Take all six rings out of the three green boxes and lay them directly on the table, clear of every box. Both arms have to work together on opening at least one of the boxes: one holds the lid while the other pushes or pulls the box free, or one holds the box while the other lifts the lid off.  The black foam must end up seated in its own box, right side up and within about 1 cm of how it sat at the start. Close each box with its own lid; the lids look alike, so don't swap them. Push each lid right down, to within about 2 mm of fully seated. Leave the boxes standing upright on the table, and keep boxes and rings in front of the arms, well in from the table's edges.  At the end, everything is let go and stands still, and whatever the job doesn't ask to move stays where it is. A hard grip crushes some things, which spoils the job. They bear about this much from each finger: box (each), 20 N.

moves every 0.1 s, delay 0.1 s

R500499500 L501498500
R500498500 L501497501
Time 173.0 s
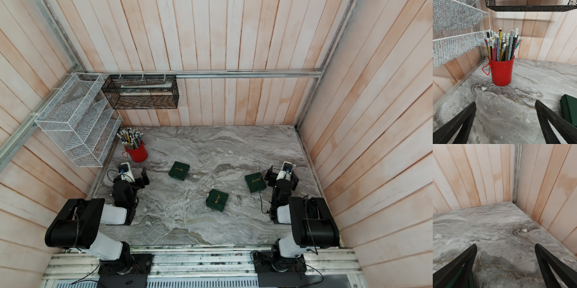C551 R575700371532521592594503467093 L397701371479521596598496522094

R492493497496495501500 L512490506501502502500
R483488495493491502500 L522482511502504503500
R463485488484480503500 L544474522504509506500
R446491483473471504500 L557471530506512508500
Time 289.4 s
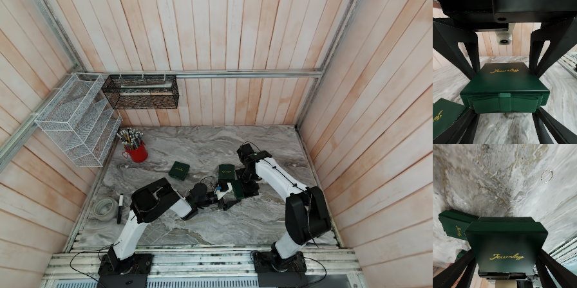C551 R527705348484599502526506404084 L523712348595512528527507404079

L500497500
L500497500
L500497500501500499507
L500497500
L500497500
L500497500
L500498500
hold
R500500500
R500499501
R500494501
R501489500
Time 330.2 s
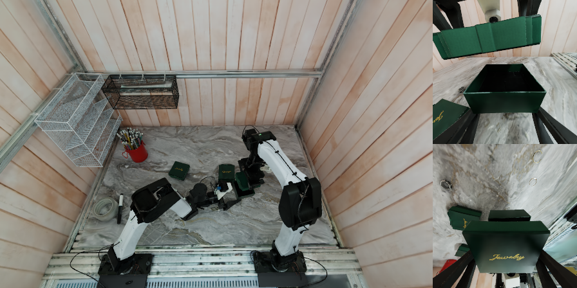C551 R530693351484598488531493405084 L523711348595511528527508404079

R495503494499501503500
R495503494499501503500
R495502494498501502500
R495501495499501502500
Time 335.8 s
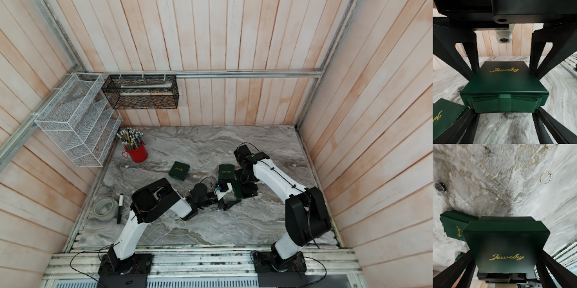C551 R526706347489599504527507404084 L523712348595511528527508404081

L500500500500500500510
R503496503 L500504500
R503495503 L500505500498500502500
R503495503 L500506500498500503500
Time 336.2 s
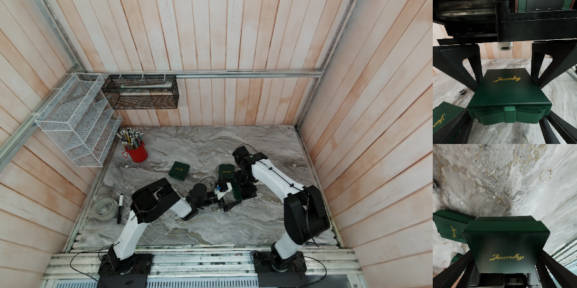C551 R526707346489599502528505404084 L523710348596509528527509404093

R502495503 L498505499498500503500
R501496502 L495505499498500502500
R501496502 L487503496
R501496502 L479503492
R501496502 L475502491
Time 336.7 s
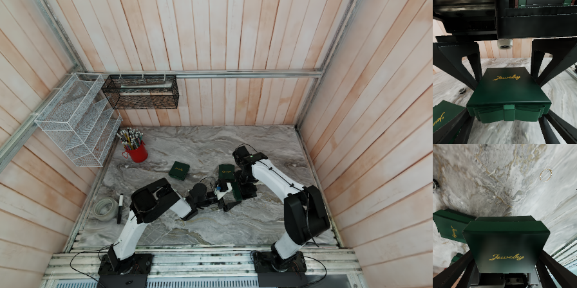C551 R526707346489599503528506404084 L522711347595510528527508404093

R501497502 L476499493
R500498502 L484497496
L490498495
L495500496
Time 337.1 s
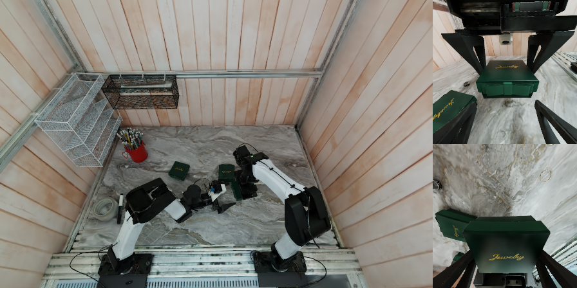C551 R526706347489599503527506404084 L516711346595511529528508404093

L495501496
L495502496
L495502496
L496501497
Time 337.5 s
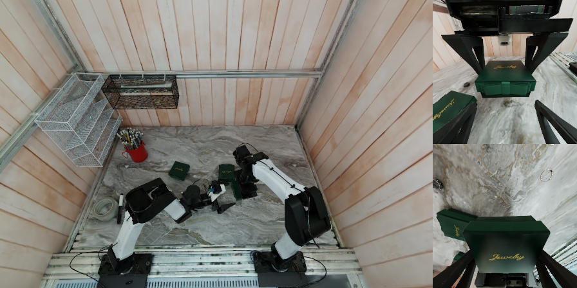C551 R526706347488599504527507404084 L515711345595511528528508404093

L498500499
hold
hold
hold
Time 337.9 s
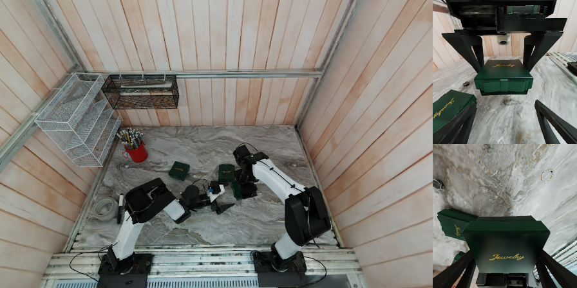C551 R526706347489599504527507404084 L515711345596511528527508404093

hold
R503501501499498500500 L499499501
R506501504499496499500 L499497501500500501500
R518501513498486498500 L491488506498495506500
R528502522497476497500 L484481511495491511500
R540506531495465496500 L470478520491484520500
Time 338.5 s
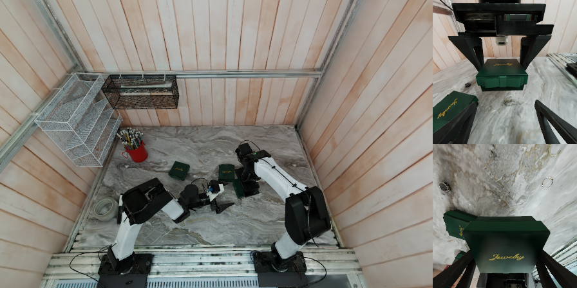C551 R529704350489599505532508406084 L514707345595511528528508404093

R546509534494456495500 L460484529487477527500
R548517534494450494500 L450506533480473534500
R547524533494447494500 L445526533475471539500
R539535524495453494500 L442540533470471540500
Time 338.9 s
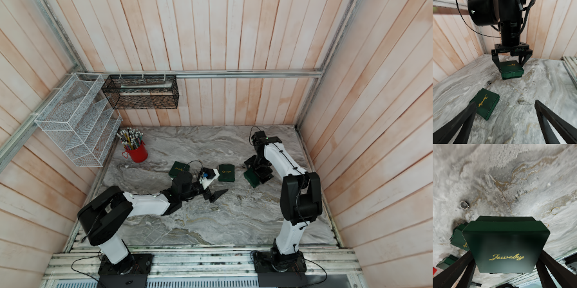C551 R545706365494600500562504421084 L503690354585526545545508411093

R532542519496459495500 L438545529467471540500
R518542510497471497500 L435541525466471538500
R508540507499481499500 L433535521465471535500
R502534503500489500500 L433534519463471532500
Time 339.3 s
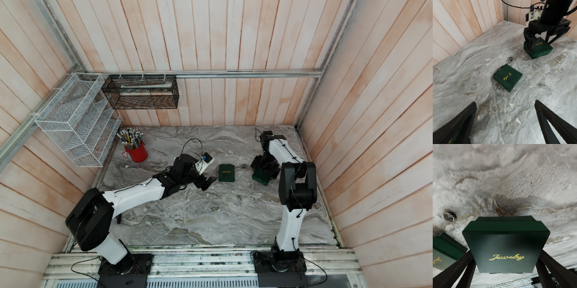C551 R555716371499600495585498447084 L488692367559560555566505425093

R500531499499493501500 L432538516460471531500
R500524498499496501500 L431540511458472529500
R500520497498497501500 L431535506457472527500
R500517496 L433530503456473523500
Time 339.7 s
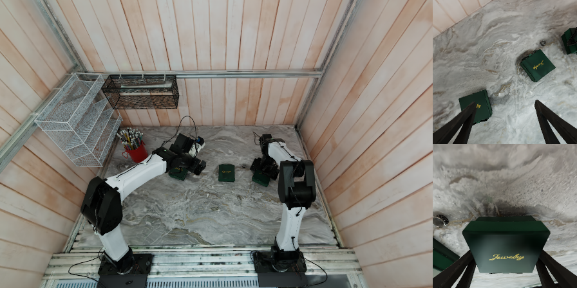C551 R555721372500600496588499453084 L472695379529584545583501445093

R500515496497499501500 L435527501456474521500
R500515495497499501500 L442532494459478518500
R500515494497499501500 L450538485461482515500
R499515494497499501500 L466544474469489512500
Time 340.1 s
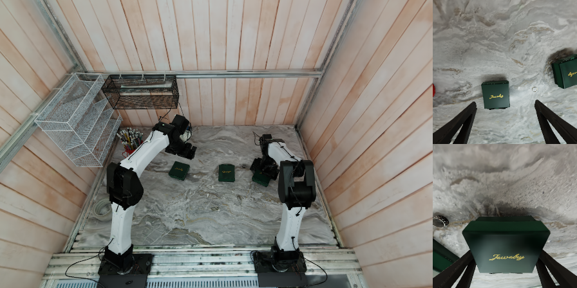C551 R555721372500600497588499453084 L455699391509597523595498468093

R499512494497500501500 L479546471476493510500
R499507497 L489540471482497507500
R499505498 L494536479487498505500
R499505498 L496529484490499504500
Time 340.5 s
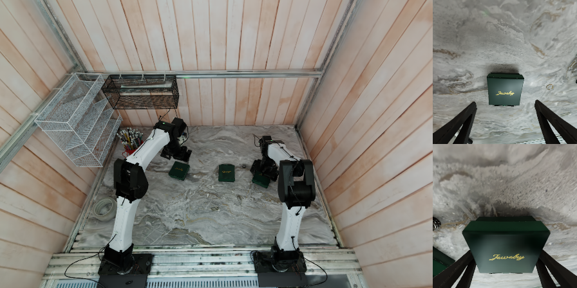C551 R555723371500600495589498454084 L448708387502600507597500475093

R499505498 L498523487493499504500
R499505498 L499516488494499503500
R499505498 L498513488494499503500
R499505498499500501514 L498509489494499503500
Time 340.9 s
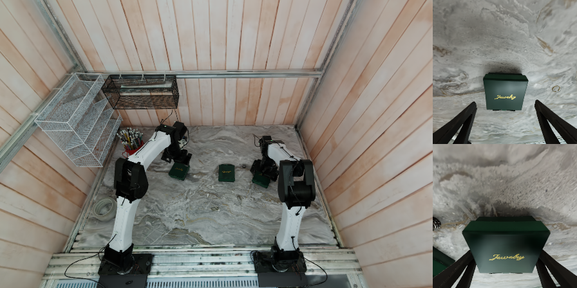C551 R555723371500600495589498454084 L448713386501600504597500476093

R499505498499500501510 L498507489494499503500
R498505498498500501506 L498507489494499503500
R498503498 L498507489494499503500
R498500499 L498506489494499503500
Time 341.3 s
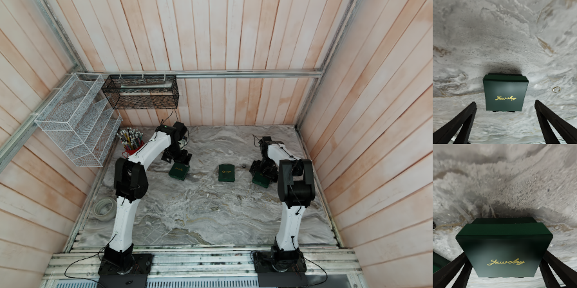C551 R555725371500600494589498454092 L448713386501600504597500476093

R498498500 L497506490495500503500
R499498500 L498506493496500502500
R499498500 L500506496497500502500
R499498500 L501505498
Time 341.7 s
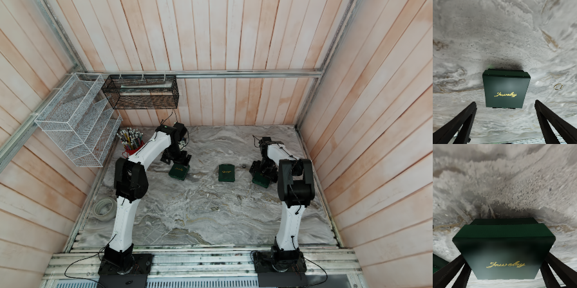C551 R555725370499600494589498454092 L447714384500600500597500477093

R500498500 L501503500
R500498500 L501498501
R500498500 L501496502
R500498501 L500496502
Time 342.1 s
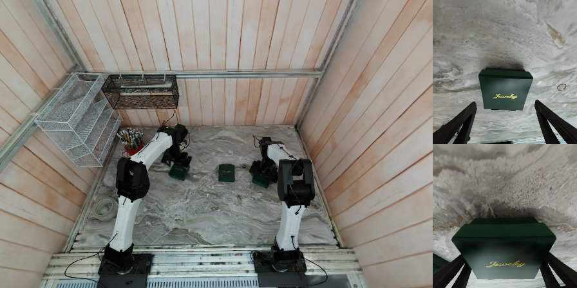C551 R555725370499600493589498454092 L447716383499600498597500477093

R500498501 L500496502
R500498502 L500497502
R500498502 L500497501
R500498502 L500498501
R500499502
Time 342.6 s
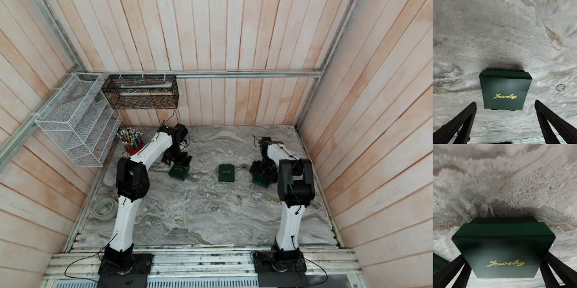C551 R555725370499600493589497454092 L447715383499600498597500477093

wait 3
R500499501
R500498501
R500491501
R500486501
R500474500
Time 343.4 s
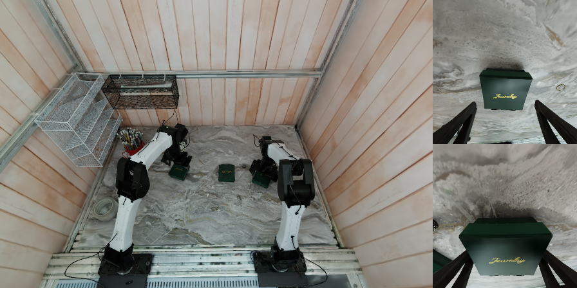C551 R555724371499600494589498454092 L447715383499600498597501477093

R500465499
R500455496
R500447494
R494450490502496498500
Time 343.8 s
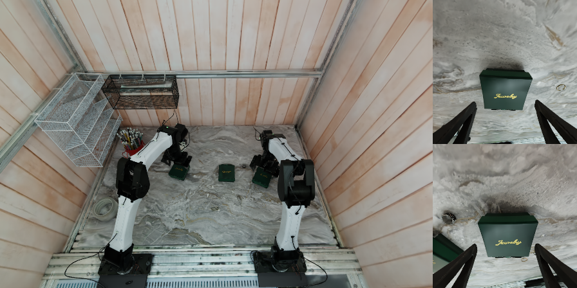C551 R555715373499600494589498454092 L447715383499600498597501477093

R488457486504493497500
R470474477511483493500
R452485474519473490500
R438494472527464489500
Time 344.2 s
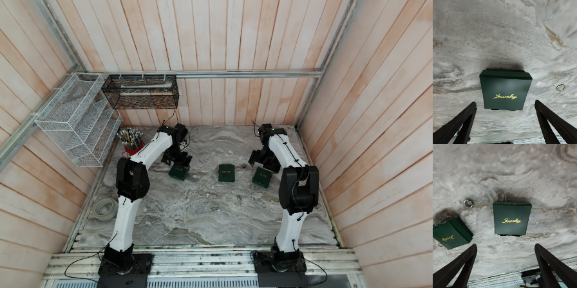C551 R550703369502600500593499462092 L447715383499600499597501477093

R433494482536461491500
R433493492542460495500
R430492498545460500500
R427489501546460505500
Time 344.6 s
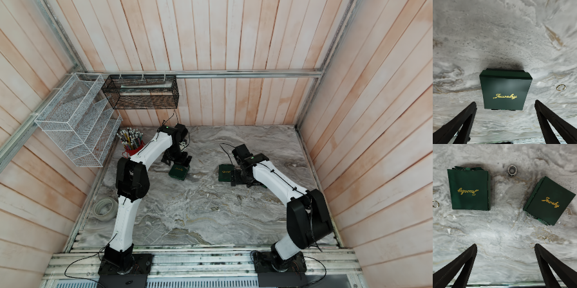C551 R528704354502596527600496507092 L447715383499600499597501477093

R423486501546459510500
R419482500545459516500
R416478498544458522500
R411473495542457528500
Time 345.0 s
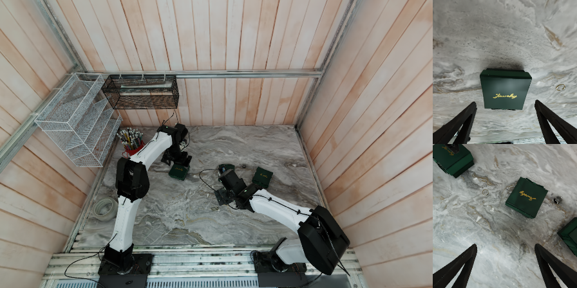C551 R506708347475581553587494549092 L447715383499600499597501477093

R407468490539455533500
R403465486536454538500
R403464479533452542500
R412467476529455542500
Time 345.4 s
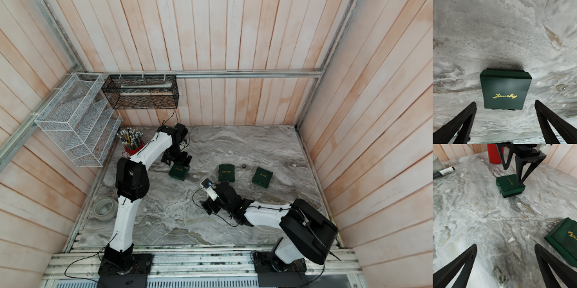C551 R483710343437557553561495579092 L447715383499600499597501477093

R421470472526457542500
R442475475522467536500
R459474481518476530500
R476467487516485524500
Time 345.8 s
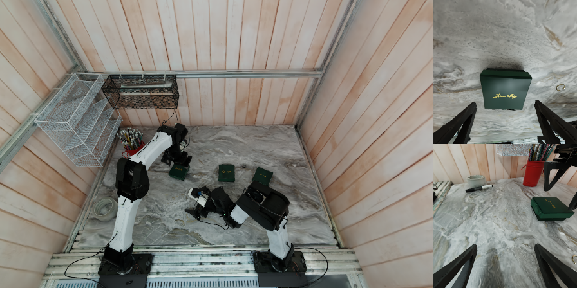C551 R464718338411534531533498594092 L447715383499600499597501477093

R486466492513491519500
R492471493510495514500
R495480494507497510500
R497484495506498507500
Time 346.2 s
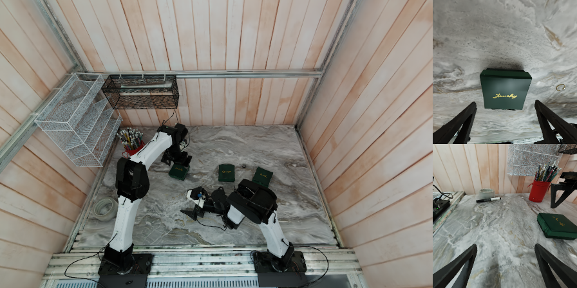C551 R460713337405519526526494596092 L447715383499600499597501477093

R497487494505498506500
R498489494504498505500
R498490494504498505500
R499492495503498504500
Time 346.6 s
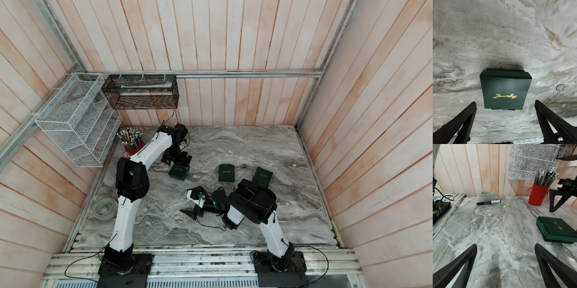C551 R460711336405516526525493596092 L447715383499600499597501477093

R500494497502499503500
R501496498
R501499498
R501502498
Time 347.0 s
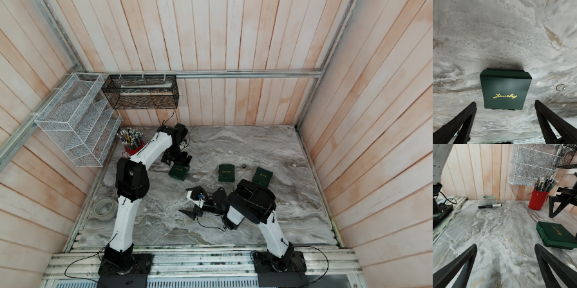C551 R459709336404512525524491597092 L447715383499600499597501477093

R501503499
R501503500
R501502501
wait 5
L500501500500501500500
L500502499
L499505498500503500500
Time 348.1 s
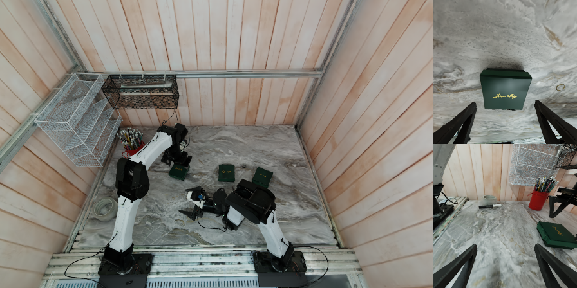C551 R459709335404512525524491597092 L447715383499600499597501477093

L498507496500505500500
L498505497501506499500
L499503499502506499500
L500499502503505499500
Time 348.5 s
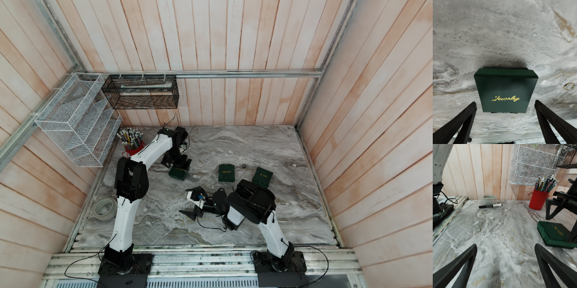C551 R459709335404512525524491597092 L446719381498600496596501474093

L501498503503503499500
L501497503502502499500
L500497502
L500497502
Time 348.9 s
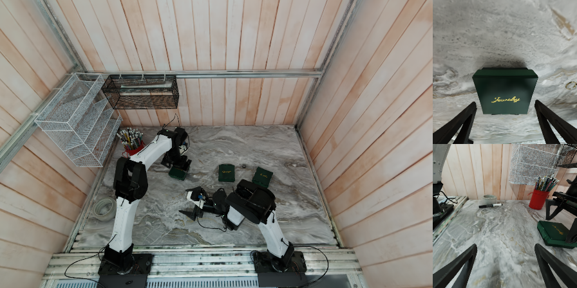C551 R459709335404513525524491597092 L446719381499600498596501471093

L500497502
L500497501
L500498501
hold
